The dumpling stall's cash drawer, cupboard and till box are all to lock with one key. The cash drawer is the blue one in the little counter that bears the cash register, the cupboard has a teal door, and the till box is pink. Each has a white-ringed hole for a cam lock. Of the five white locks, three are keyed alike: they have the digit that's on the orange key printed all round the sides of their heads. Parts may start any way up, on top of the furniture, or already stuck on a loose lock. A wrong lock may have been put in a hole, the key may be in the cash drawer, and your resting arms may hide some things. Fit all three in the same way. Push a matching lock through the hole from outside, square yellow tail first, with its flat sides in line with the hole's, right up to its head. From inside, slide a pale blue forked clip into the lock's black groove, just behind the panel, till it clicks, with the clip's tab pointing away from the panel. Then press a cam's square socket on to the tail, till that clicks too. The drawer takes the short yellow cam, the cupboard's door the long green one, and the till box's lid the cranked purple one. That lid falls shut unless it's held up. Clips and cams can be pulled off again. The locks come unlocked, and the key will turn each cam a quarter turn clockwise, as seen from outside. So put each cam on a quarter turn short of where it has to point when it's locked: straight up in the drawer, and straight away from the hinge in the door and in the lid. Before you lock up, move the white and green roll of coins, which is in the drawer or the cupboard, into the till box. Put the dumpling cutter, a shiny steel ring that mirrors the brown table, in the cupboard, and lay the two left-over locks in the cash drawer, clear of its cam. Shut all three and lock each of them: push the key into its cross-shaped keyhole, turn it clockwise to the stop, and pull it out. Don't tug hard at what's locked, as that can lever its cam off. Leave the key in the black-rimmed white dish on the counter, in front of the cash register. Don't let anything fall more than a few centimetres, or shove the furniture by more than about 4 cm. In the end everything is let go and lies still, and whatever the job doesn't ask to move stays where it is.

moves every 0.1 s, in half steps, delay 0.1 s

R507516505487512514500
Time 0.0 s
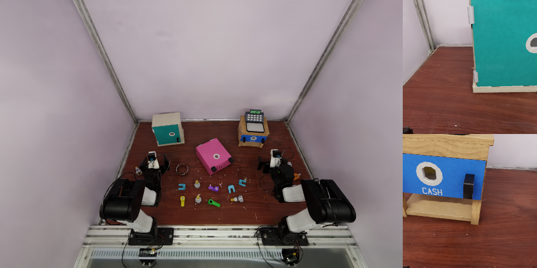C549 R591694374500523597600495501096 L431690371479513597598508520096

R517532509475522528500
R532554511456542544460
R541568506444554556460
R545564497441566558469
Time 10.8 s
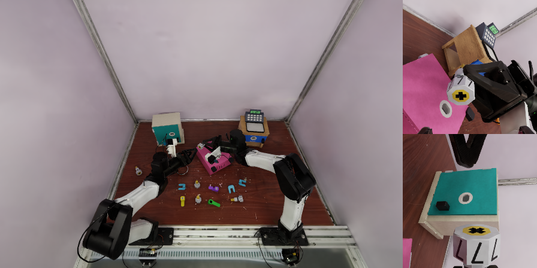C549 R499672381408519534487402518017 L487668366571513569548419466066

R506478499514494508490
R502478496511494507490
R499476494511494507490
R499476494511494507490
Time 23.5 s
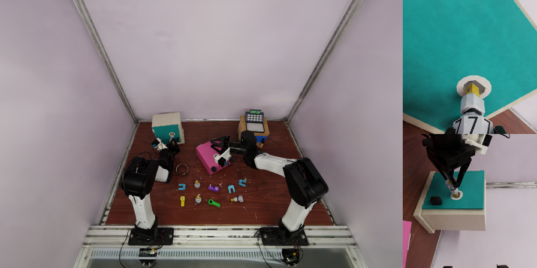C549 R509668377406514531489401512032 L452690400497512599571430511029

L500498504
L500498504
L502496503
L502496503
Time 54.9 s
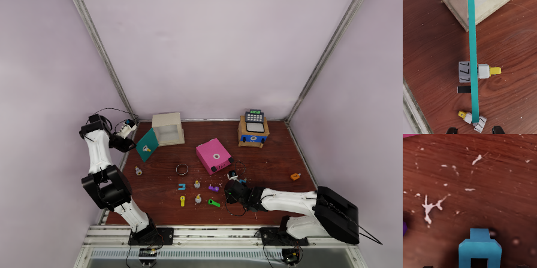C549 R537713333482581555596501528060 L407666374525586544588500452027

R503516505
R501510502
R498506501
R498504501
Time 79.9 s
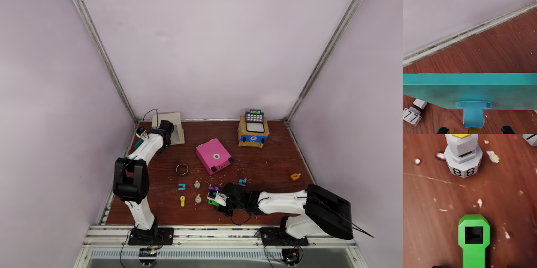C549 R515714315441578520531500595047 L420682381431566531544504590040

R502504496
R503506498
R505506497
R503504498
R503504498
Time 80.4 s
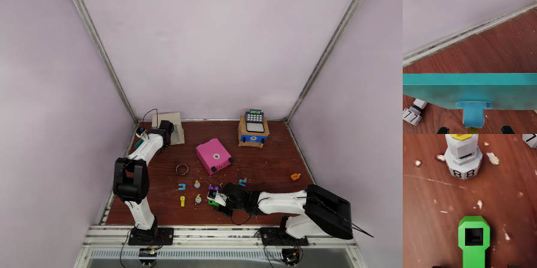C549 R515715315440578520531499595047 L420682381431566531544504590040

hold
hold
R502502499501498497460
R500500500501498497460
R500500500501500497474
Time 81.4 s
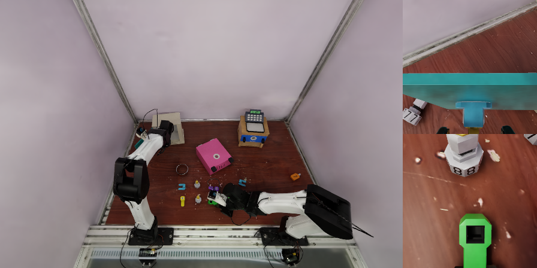C549 R515715314441578520531499595015 L420682381431566531544505590040

hold
hold
hold
hold
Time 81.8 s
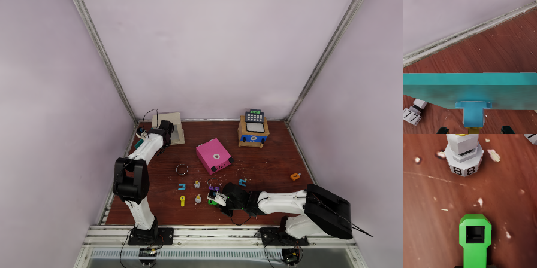C549 R515715314441579519531500595015 L420682381431566531544505590040

R513484495492502498490 L532504502497518490500
R525468488484506496490 L563508505492536479500
R527460491472516496490 L603506502491562473500
R518454494462526499490 L631498495491582468500
R512452512446546506490 L646484492497594471500
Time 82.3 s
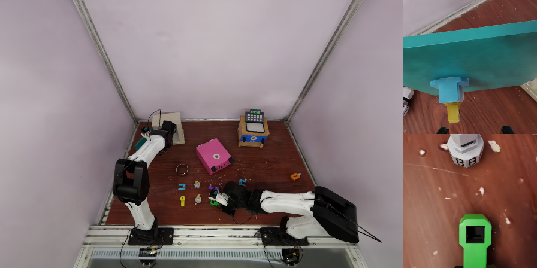C549 R518712313445582516533504594015 L429684382443573538559504580040

R515450521433562509490 L653474497503602473500
R518444536428574512490 L653476497509604479500
R519440540426578513490 L654478494512606481500
R519438545427578514490 L653474489520608486500
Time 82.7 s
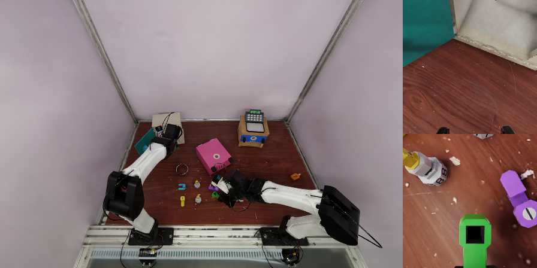C549 R520702321445583510562532571015 L453682381481578559592494538040

R522442545426578515490 L652468488525608488500
R525444543426580515490 L650460484533606490517
R525442543427580517490 L648454481541606490517
R526438545428578519490 L647460475543604491509
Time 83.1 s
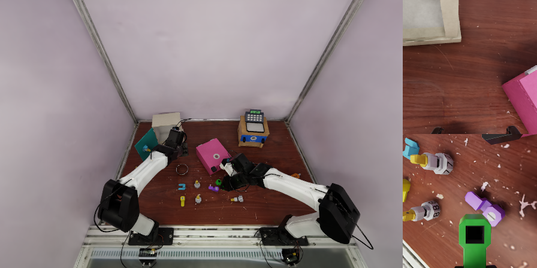C549 R523693332443582507580554527015 L474680378517573566599488489057

R526436549426578520490 L645464471547604493500
R529434550425578523490 L640458467556600493500
R531432549426578524490 L635448461562598492500
R532430546426576527490 L629438455568596490500
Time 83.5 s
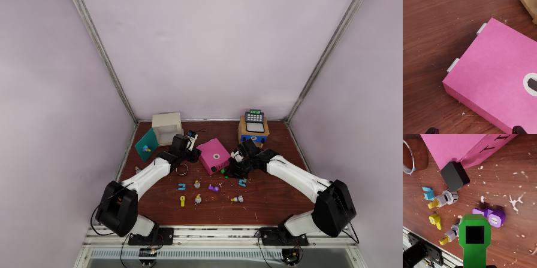C549 R529682344438578506575562476015 L493681373548562562582493443057

R532428546427574529490 L622428452576594488500
R533428548428572531490 L615428447582590489500
R535430549429568532490 L607436442586586489500
R532438544438558529490 L599446443586578489500
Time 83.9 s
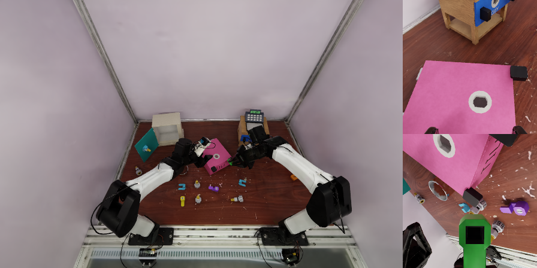C549 R535672355431571509549556433015 L509674368574541552552514416057

R528444537449550527490 L588456444585572490500
R520458526464534521490 L573462458570554489500
R517466520478524518490 L564462470558538489500
R503478517493510508490 L550464482540522489500
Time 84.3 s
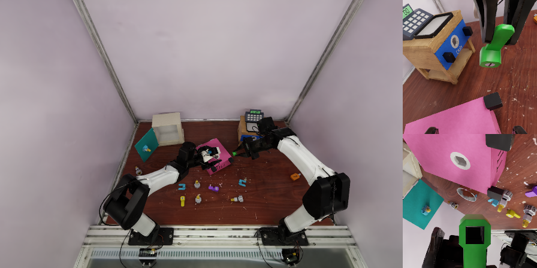C549 R539665362426567512528546416015 L521672363588526540528540413057

R493488511505502504490 L542468492523510489500
R491490508505500501490 L528470496515506489500
R495492507 L516468500511502491500
R495492507 L509466499511502491500
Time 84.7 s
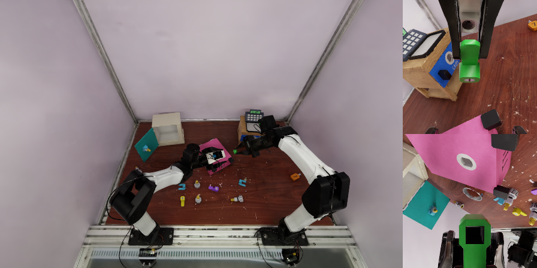C549 R539665363426566512527546415015 L526672363589523539526544414057

R497492506 L506468499509502492500
R497492506 L507470496509504492500
R498492508 L507470496509504492500
R497492506 L506472494508504493500
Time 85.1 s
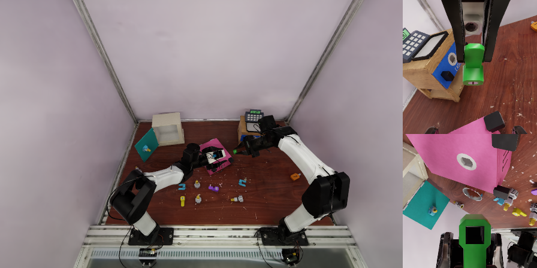C549 R539664363426566513527546416015 L526671363589521540527546415057

R499494505 L506478494506504494500
R499496503 L503484494504504495500
L501488495
L500492496
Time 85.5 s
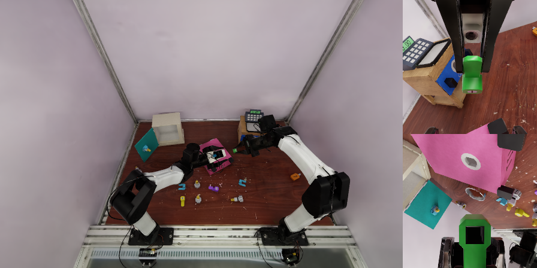C549 R539664364426566514526548416015 L527669363590518539527547416057

L500496496
hold
hold
hold
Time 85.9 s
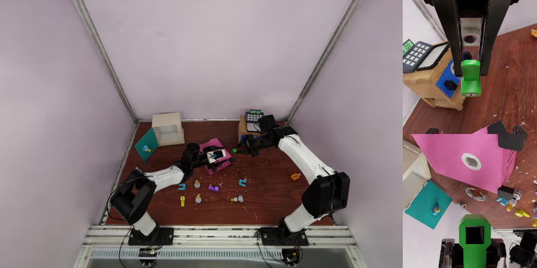C549 R539664364426566514526548416015 L527668363591517538526547416057

hold
hold
L498504501
L498504501
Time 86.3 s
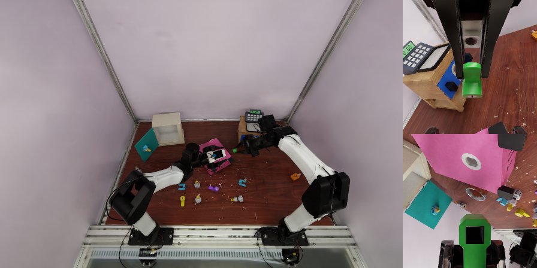C549 R539664364426566514526548416015 L527668362591517538527547416057

L498504501
L498504501
L498504501
L500504500
L498504501
hold
L511510510499498503500
L523514516499498505500
L535518524499498505500
L542524529500498507500
L530530524498496508500
L524530521497496506500
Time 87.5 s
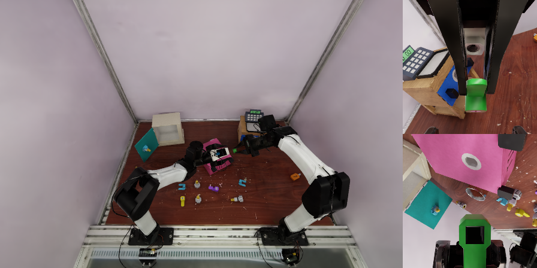C549 R539664364426566514526548416015 L532668365591517538526548416057

L523526519499496505500
L522522517499496505500
L522522515
L521520516
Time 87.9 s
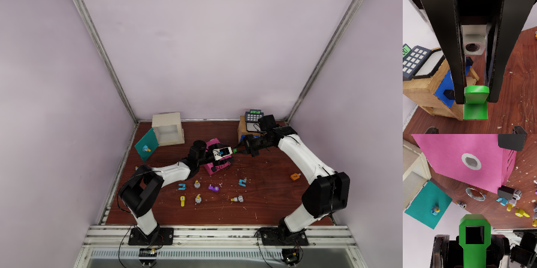C549 R539664364426566514526548416015 L534668366591518538526548416057

L522522517
L516524516
L517526513
L519524512
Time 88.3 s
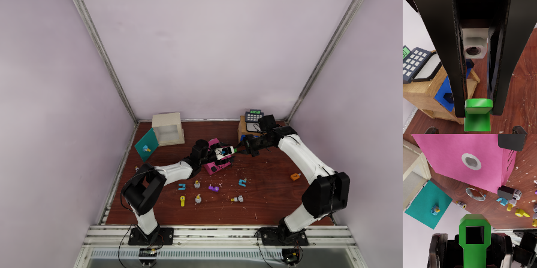C549 R539664364426566514526548416015 L536669367591518538526548416057

L521524513
L516524512
L509524511
L506522510
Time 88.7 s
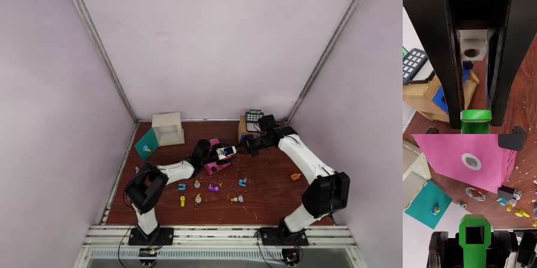C549 R539664364426566514526548416015 L538669368591518538526548416057

L506520510
L506520510
L506520510
L505518509
L502512503
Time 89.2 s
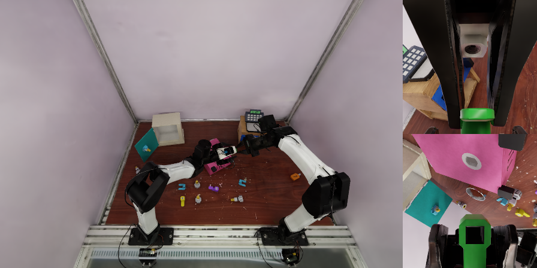C549 R539664364426566514526548416015 L539671369590519539526548416057

L501504502
hold
hold
L502500499502502499460
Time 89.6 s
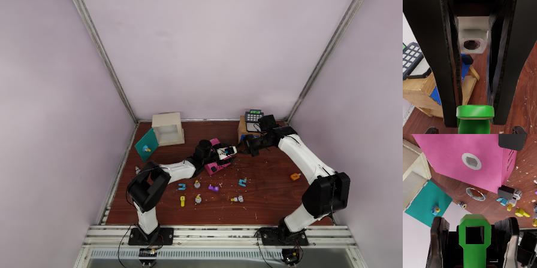C549 R539664364426566514526548416015 L539672369590520540526548416057

L502502499500502500460
L502500499500502500461
L500500500502502499478
L500500500502502499479
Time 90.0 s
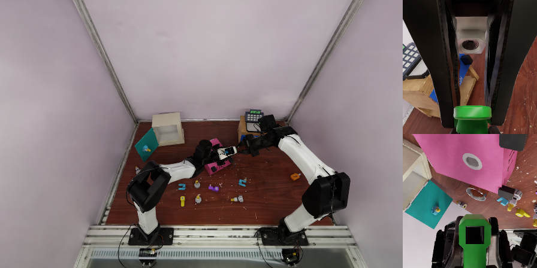C549 R539664364426566514526548416015 L539672369590520539526548416021

L500500500502502499479
hold
hold
hold
hold
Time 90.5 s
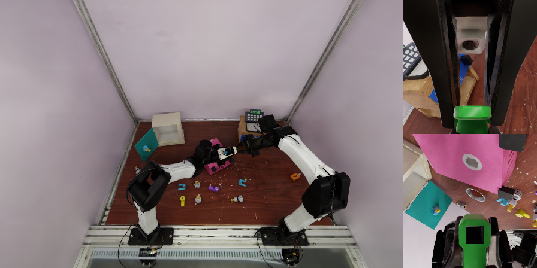C549 R539664364426566515526548416015 L539672369590520539526548416021

R499500498499498503516
R499500498499498503516
R499500498499498503514
hold
L498496501
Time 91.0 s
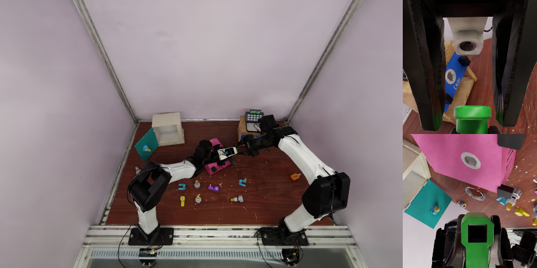C549 R539664363426565514526547416030 L540672368591520537525548416021

L498496501
hold
hold
hold
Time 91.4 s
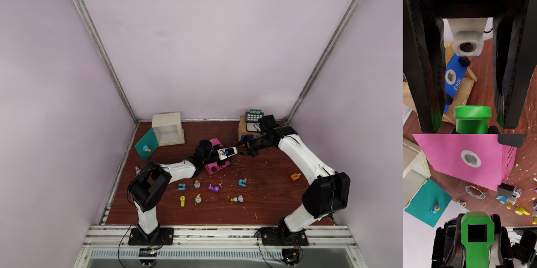C549 R539663363425565513526547416030 L540672368591519537525548416021

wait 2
R517492490494500501500 L473498518484484500490
R534480478488500503500 L448500535467470499490
R545468474488500503500 L424514537444454500490
R545454478492500502500 L405522539429440502490
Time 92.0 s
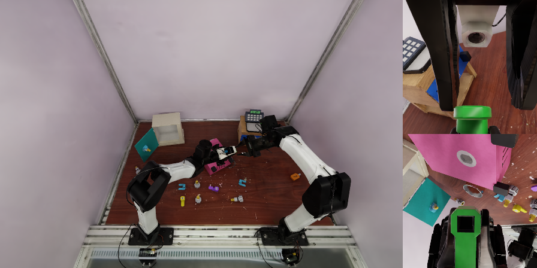C549 R543663362425565511525544414030 L536673371587524543532539414021

R534454487499500503500 L391532536422430501490
R526458494504500502500 L386544527418424502490
R511474498506498499500 L377550523420418502490
R498482504509496495500 L369546521426414499490
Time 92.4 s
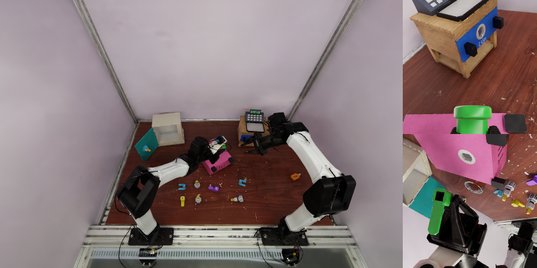C549 R548658362424564512524545414030 L521677376569543558560510421021

R495488503509496495500 L362532518434408499490
R498490504507498496500 L358524515441406497490
R499494503504500495500 L355528510446402499490
R499494503 L351538503450398501490
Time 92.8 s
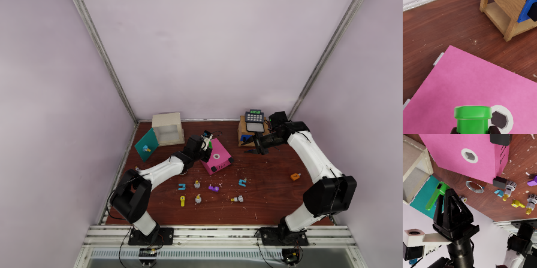C549 R547657362424564513525547415030 L503682379542561567588491453021

R499494503 L345536496456396505490
R499494503 L341528489464394505490
R499494503 L336516484473392509490
R501496502 L333512479478390510490
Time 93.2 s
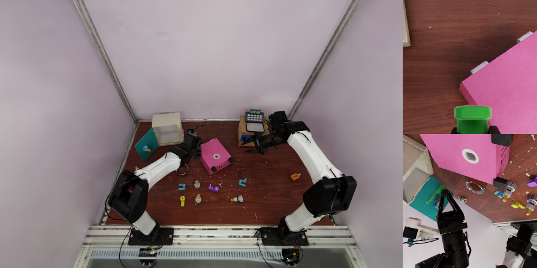C549 R547656362425565514526548416030 L482686380508574566599487502021

L333508475486390515490
L331510471490390519490
L330512467496392525490
L330510462501392530490
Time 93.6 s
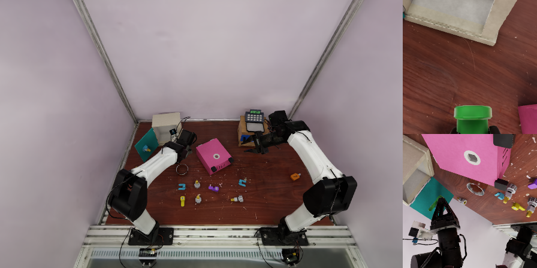C549 R547656362426565514526548416030 L461686379473576559586491551021

L337500463507398533490
L345492468512404537490
L369496477510424533490
L390504483504444530490
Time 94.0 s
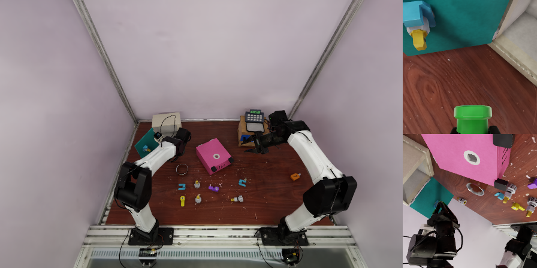C549 R547656362426565514526548416030 L443687379444570545558495581021

L422514481492470523490
L446518478484488516490
L465512479484496512490
L476510479484500512490
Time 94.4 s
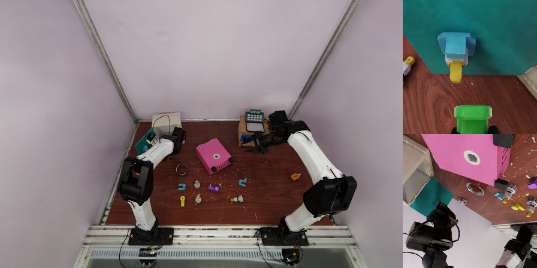C549 R547656362426565514526548416030 L433689379434566536544496589021

L481510479485500511490
L482510478485500511490
L481510476485498511490
L480510474485498511490
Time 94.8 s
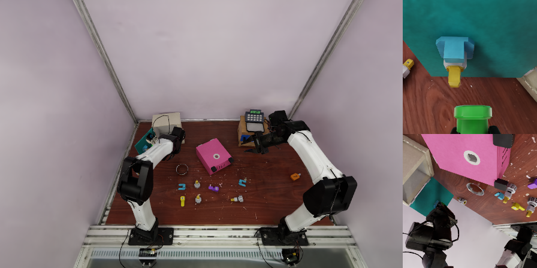C549 R547656362426565514526548416030 L433688379434566536545496589021

L481510476485498511490
L483508480487498510490
L490504487492498507490
L496502493496500505490
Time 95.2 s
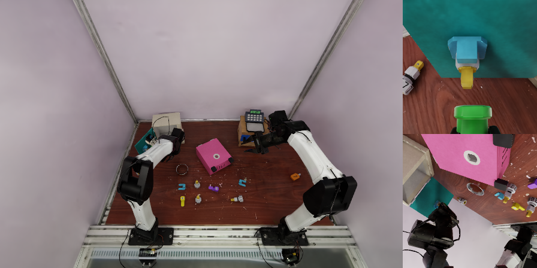C549 R547656362426565514526548416030 L431690377431565532545503589021

hold
hold
hold
hold
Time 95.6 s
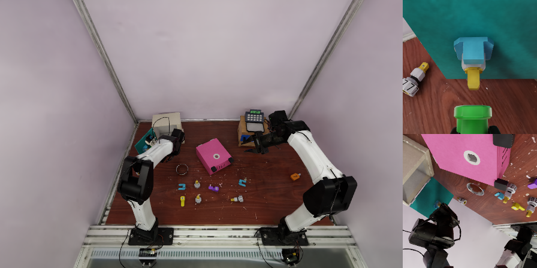C549 R547656362426565514526548416030 L431690376430564532544504590021

L498492508510502497490
L493484516519502496490
L490482515519502496490
L488474516520500495490
L488468516518500494490
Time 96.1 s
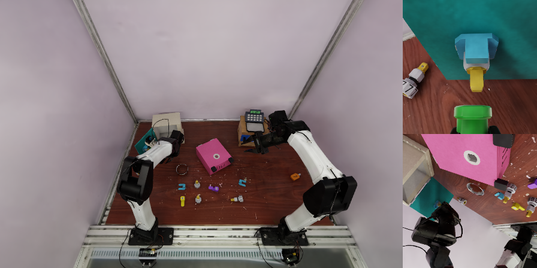C549 R547656362426565514526548416030 L429692376430564533545503589021

L487472514514500496490
L493482511510500497490
L498490508507500496490
L502494508505500497490
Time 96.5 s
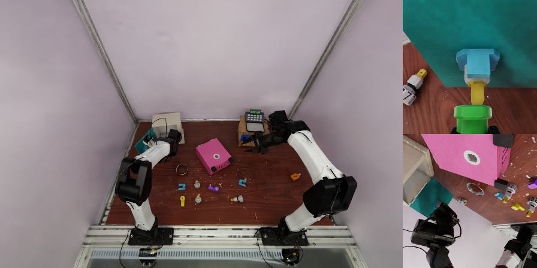C549 R547656362426565514526548416030 L427691377430563533545502589021

L502494508505500497490
L502494508505500497490
L502494508507500496490
L502494508505500497490
L502494508505500497490
L501494506505500497490
L501494506505500497490
L503494505
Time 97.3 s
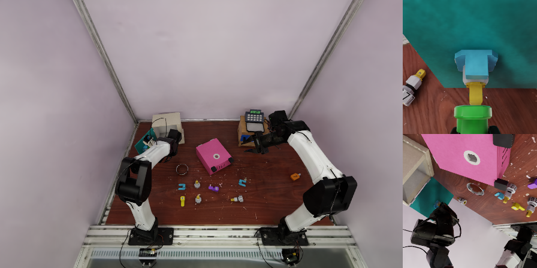C549 R547656362426565514526548416030 L427691378430563534544501590021

L502496503
L503496501
L503496501
hold
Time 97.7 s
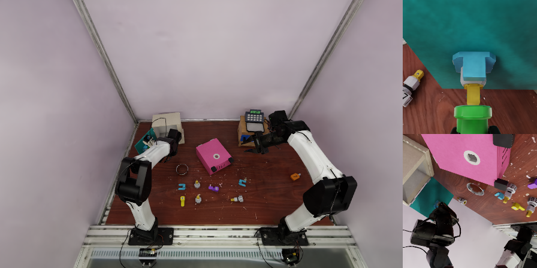C549 R547656362426565514526548416030 L427691378430563535544500590021

hold
hold
L500496500
L500496500
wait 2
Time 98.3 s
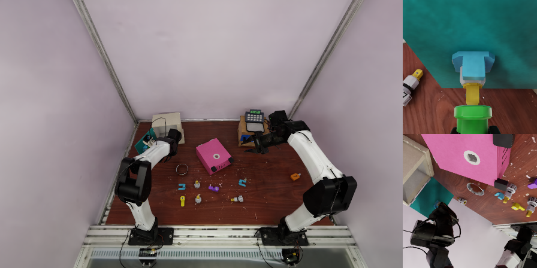C549 R547656362426565514526548416030 L427690378431563535545499590021

hold
hold
hold
L500498500
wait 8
L497496502
L495496503
L493494504
L496496505
L497496506
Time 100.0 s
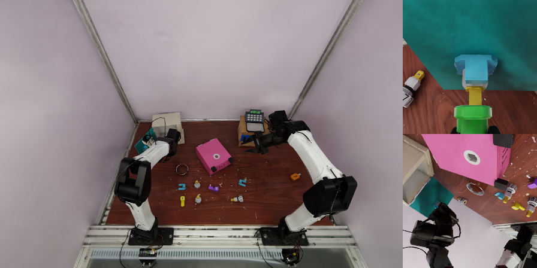C549 R547656362426565514526548416030 L426690378431563534544500590021

L497496506
L495496507
L493494508
L496494509
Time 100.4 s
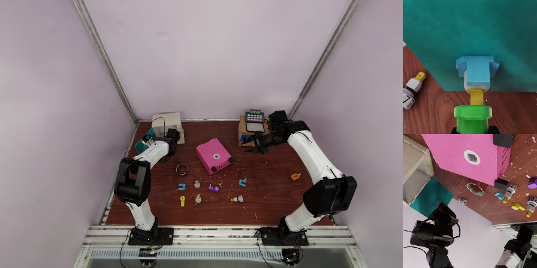C549 R547656362426565514526548416030 L426690378431564534545501589021

L496494509
L496494509
L496494509
L496494509
L498494508
L497496506
L496496505
L496496505
L496496505
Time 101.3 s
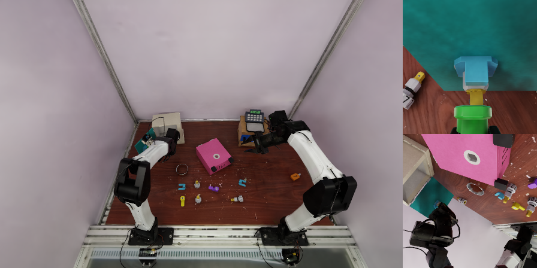C549 R547656362426565514526548416030 L426690378432564534545501589021

L496496505
L496496505
L496496505
L494496506
L491496508
L488496507
L486496508
L484496509
L486496508
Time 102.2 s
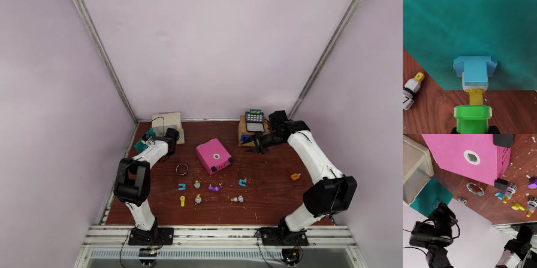C549 R547656362426565514526548416030 L426690378432565534546501589021

L488500507
L488500507
L487500505
L489500504
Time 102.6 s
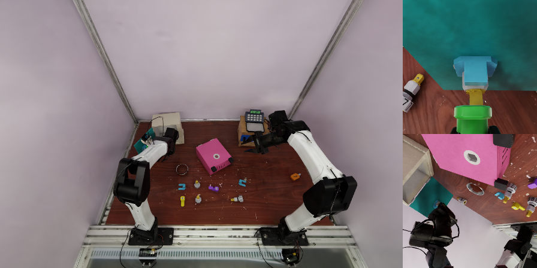C549 R547656362426565514526548416030 L425690379432565534546501589021

L489500504
L489500504
L489500504
L489500504
L487500505
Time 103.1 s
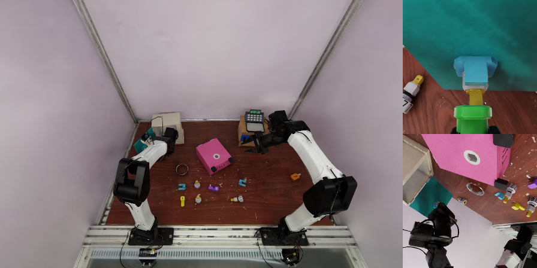C549 R547656362426565514526548416030 L425690379432565534546501589021

L487500505
L487500505
L489502504
L489502504
L489500504
